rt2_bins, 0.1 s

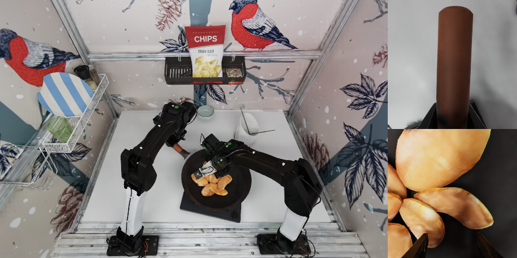R 298 -41 100, 27 11 -96, 83 48 28, 56. L 392 162 182, 20 29 -94, 80 -60 -2, 31. Camera -119 51 884, 64 0 -77, -1 -100 -1

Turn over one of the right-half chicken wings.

0 127 127 128 128 128 128 96 128 128 128 128 128 128 185
